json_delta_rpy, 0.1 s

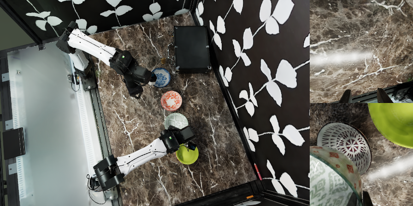R 369 -185 127, 17 28 -95, -59 -74 -32, 5. L 252 48 170, 5 -33 -94, 10 -94 33, 33. Camera 251 -294 1132, 8 27 -96, 96 -27 0

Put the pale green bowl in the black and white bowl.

{"right": {"position": {"x": -0.3, "y": -0.3, "z": -0.4}, "rotation": {"roll": 0.3, "pitch": 0.0, "yaw": 0.1}, "grip": 0.00}, "left": {"grip": 0.37}}
